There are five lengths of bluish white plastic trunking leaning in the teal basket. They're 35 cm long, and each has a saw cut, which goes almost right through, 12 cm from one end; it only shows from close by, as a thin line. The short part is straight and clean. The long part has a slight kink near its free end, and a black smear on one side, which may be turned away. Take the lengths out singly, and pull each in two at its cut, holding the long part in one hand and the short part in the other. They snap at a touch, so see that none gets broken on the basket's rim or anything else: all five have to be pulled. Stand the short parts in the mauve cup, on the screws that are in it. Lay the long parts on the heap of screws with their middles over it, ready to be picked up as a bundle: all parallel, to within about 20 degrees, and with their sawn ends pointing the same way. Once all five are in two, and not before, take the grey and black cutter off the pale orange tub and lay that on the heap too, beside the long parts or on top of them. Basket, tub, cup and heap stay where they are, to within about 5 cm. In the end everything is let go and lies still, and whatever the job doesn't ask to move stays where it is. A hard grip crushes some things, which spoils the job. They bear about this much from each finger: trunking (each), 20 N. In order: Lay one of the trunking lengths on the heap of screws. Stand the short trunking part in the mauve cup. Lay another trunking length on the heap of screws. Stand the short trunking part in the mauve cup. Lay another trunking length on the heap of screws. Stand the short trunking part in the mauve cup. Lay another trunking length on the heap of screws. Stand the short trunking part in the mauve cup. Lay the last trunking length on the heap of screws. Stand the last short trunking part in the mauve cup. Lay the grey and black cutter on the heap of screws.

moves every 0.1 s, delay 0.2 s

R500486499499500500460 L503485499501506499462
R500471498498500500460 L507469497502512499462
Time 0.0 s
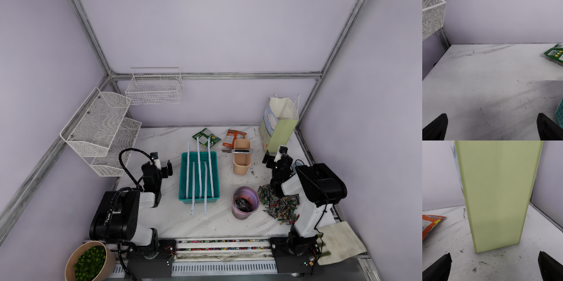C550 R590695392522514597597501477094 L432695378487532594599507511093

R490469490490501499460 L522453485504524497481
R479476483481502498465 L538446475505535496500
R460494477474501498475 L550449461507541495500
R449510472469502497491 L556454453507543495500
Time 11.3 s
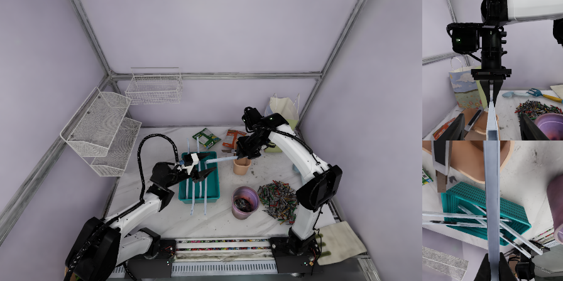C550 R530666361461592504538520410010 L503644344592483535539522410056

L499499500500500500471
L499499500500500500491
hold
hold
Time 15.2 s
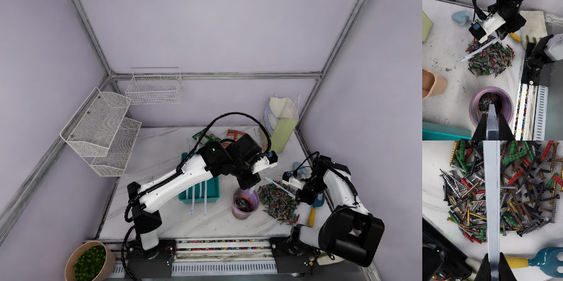C550 R599700325483599500562511578010 L543648324560579511522496403009

R499531500507469498500 L501511501500500504500
R497525498505474499500 L500506500
R496523496503478499500
R495518493500484500500
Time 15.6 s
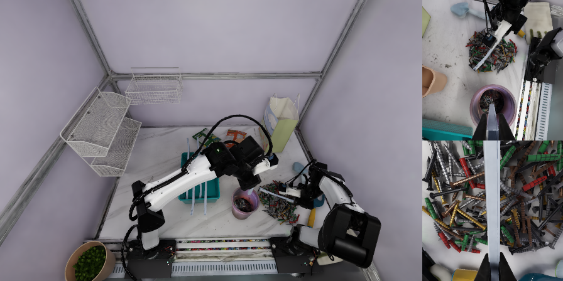C550 R600710326486599504534501594010 L543652325556582511523498403009

R494515489498489502500
R493511489496493502500
R493508490496495503500
R494506491496497503500
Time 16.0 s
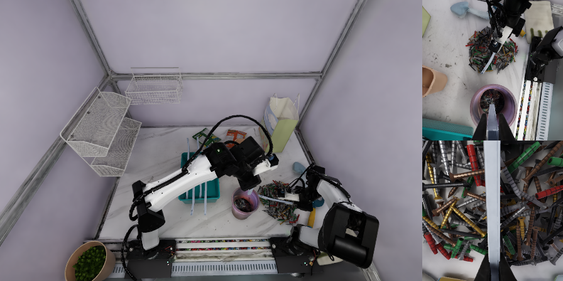C550 R600714325488599505521497598010 L543652325556582511523498403009

R493505490496497503500
R493505490495498503500
R493505489495498503500
R493505490495498503500
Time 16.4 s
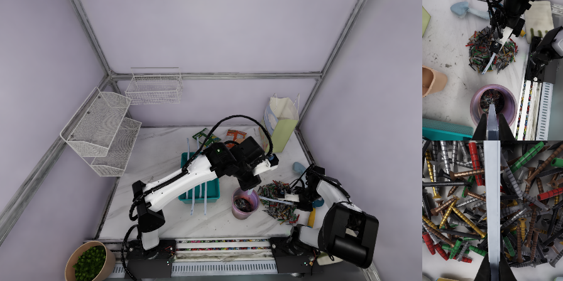C550 R600715325488599506519497598010 L543652325555582511523498403009

R494504491496499503500 L500498500
R495502494497499502500 L500498500
R496501497 L500498500
R497500499 L500498500
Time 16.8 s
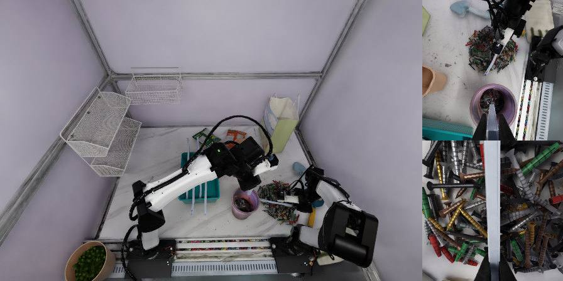C550 R599716323487599503518500598010 L543652325555583511523498403009

L500498500
L500498500
L500498500
L500498500
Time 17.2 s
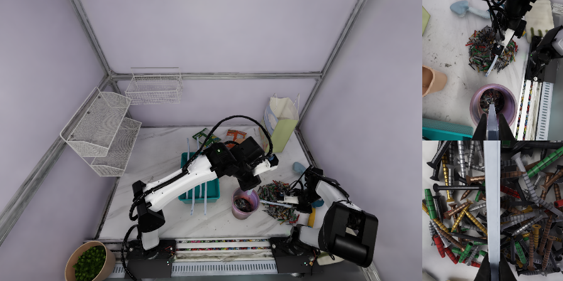C550 R598716323486599501517501598010 L543652325555583511523498403009

L500498500
L500498500
hold
L500498500
hold
L500498500
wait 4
R501500500500500500511 L506509502
R501500500500500500511 L513520503501500498500
R501500500500500500507 L519538505
L523550506502500499500
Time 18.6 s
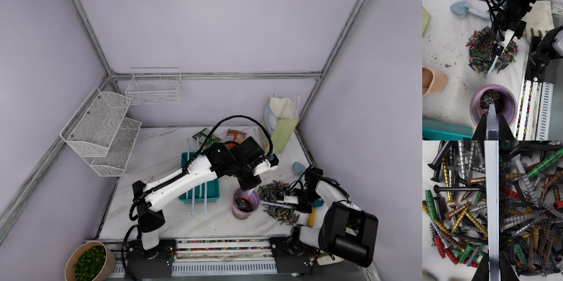C550 R598716323485599501517501598016 L543653325556582511523498403009

R500493499 L521551505502500500500
R500487498 L517547504502500500500
R500475499499500501500 L512541505501500501500
R501464504499500500500 L509539505501500502500
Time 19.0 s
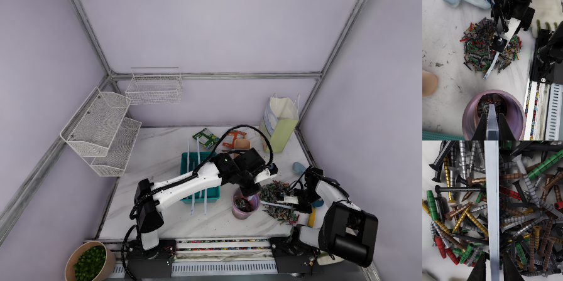C550 R598716322485599500517502598019 L546668325554584510522498402009

R506453523499501500500 L506534503500500503500
R509448537 L502534502499499505500
R510447548497502501500 L501528502499499505500
R509449550496502501500 L501524502500499505500
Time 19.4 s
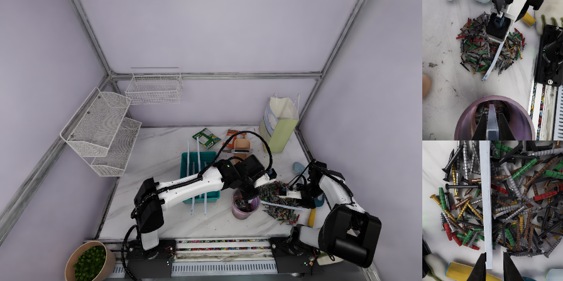C550 R599705327485599500517502598019 L548676325554583510521497402009

R501451550496506502500 L502521502500500505500
R493451550497510503500 L501520502500500505500
R471459550502520505500 L501521501500500505500
R453467549506529507500 L501520501500499505500
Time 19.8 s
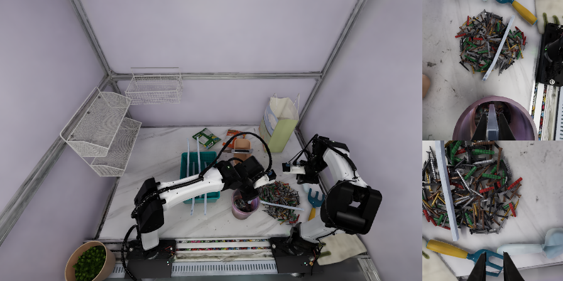C550 R603689347485599501519502598019 L548677325554584510521498402009

R439479536509532508500 L500517501500500504500
R437487530512533509500 L500511500500500503500
R451496516509522506500 L500504500
R463499505507511503500
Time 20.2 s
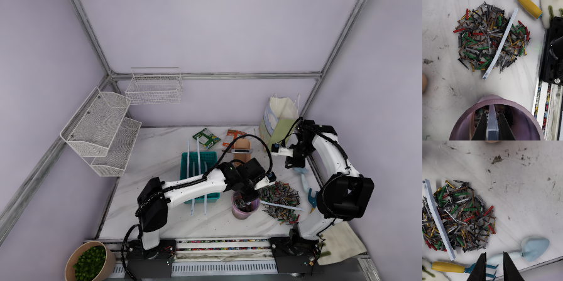C550 R587681361481598509537499593019 L548682325551586510522498402009

R482497504506506501500
R493496506506504501500
R500493508506504500500
R501492508506503500500
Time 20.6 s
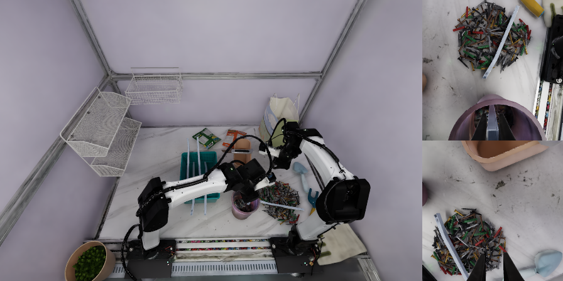C550 R575683360479597511547500588019 L548682326550586510522498402009

R501491507506502500500
R501491507506501500500
R501492506505501499500
R501495504503500499500
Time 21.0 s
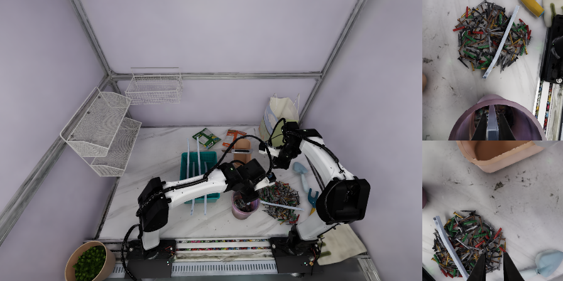C550 R575682361479597513549499587019 L548682326550586510522498402009

R501498503
R501499502
R501499502
R501499501
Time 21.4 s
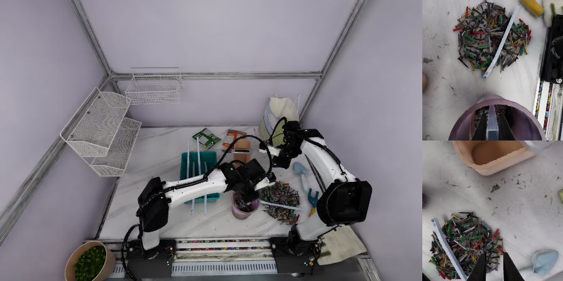C550 R575681362479596516549496587019 L548682326550586510522498402009

hold
hold
hold
hold
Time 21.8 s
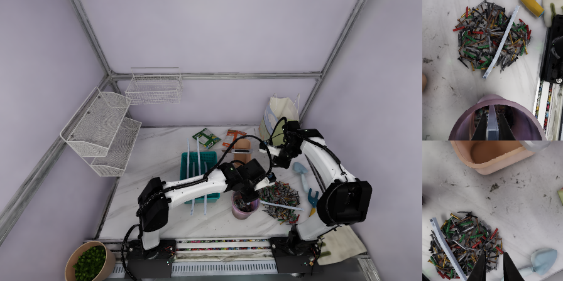C550 R575681362480597516549496587019 L548682325550586510522498402009

hold
hold
hold
hold
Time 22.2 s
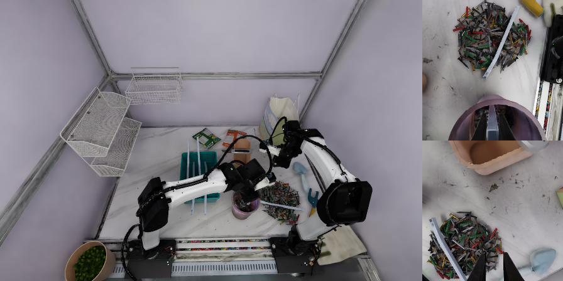C550 R575681362480597517549495587019 L548682325550586510522498402009

L500500500499500500515
L500500500500500500515
L500499500500500500510
L500497500
L500497500
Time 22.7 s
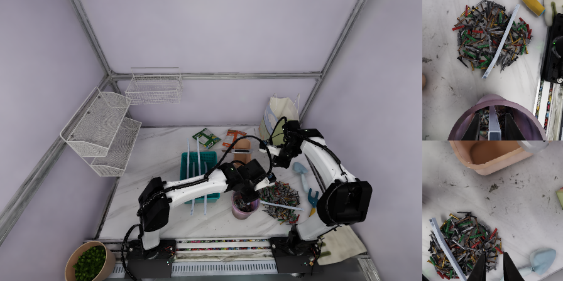C550 R575681362480597517549495587019 L548683326550586510522498402024

L500497500
L500497500
L500497500
L497492499499500500500
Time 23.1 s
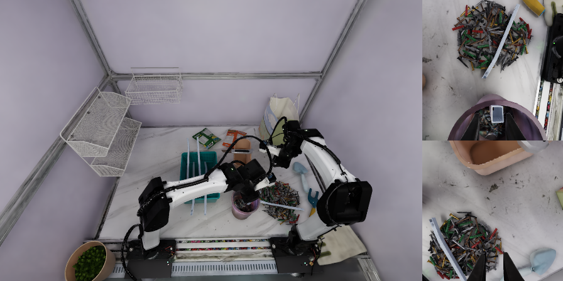C550 R575681362480597517549495587019 L548683326550586510522498402024

L495487498499500501500
L492475498500499499500
L489465497502498498500
R501484494498500500500 L477448509512493487500
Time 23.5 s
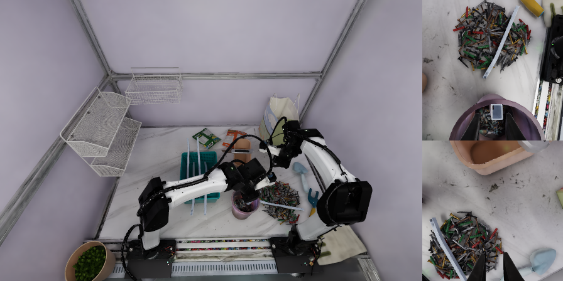C550 R575681362480597517549495587019 L548681326550586510522498402024

R501469488495500500500 L467430522522488475500
R480455501504507507500 L454427535527488469500
R460454513512513514500 L452430548528488468500
R433468530521522525500 L451442556527488470500
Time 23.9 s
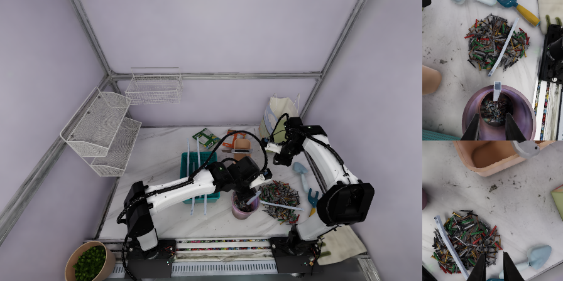C550 R575673362480596519549493587019 L541669326558579520526505403024

R418471547530529535500 L449453552525490473500
R415485549531532537500 L444458538524492475500
R417495549529532537500 L439456527523494475500
R423501543525534532500 L436456513522496476500
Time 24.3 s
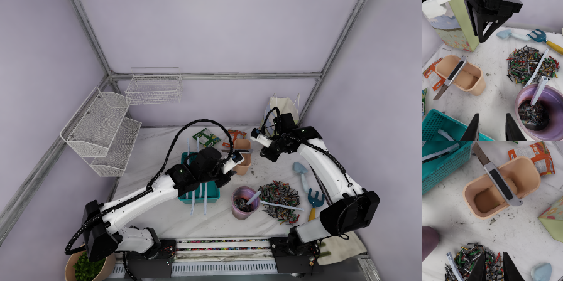C550 R555665367468586540563488577019 L521655342571553547544519412024

R428500537523535530500 L434458504520498477500
R430503527518535525500 L436463494519500479500
R434515519511535520500 L438467487517503481500
R439527507501535513500 L444472484515504484500
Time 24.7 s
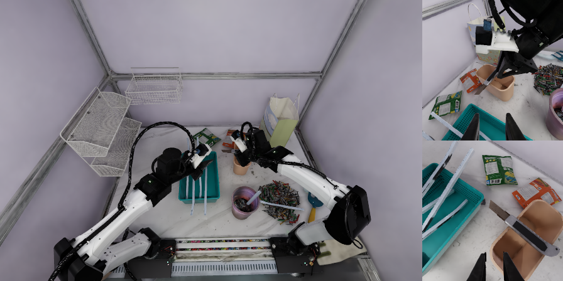C550 R527671372460568562580493559019 L497645350573527563559524423024

R443531499495535508500 L448475482514504485500
R448526496492537505500 L455478482512505487500
R455529490489538502500 L457479482512505488500
R471539491486532497500 L462475480513506489500
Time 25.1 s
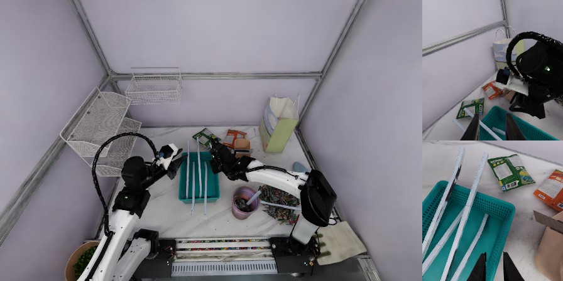C550 R502683370472567568592499539019 L473636349569504572569526432024

R486548491484525492500 L464475478513506491500
R498543500488517492500 L472480481511505493500
R499533507493511494500 L477484486509502495500
R503520508497507497500 L483494494503501496500
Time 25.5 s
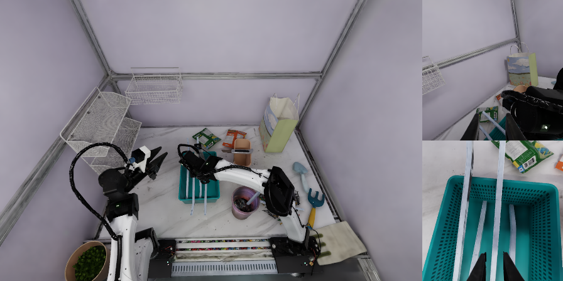C550 R485692366488577563599502517019 L455630346565487575575526439024

R504511508500505499500 L485501500499498496500
R505507506500504499500 L491503500498498497500
R504506506501504500500 L496504500498499497500
R504506506501504500500 L498505499498500497500
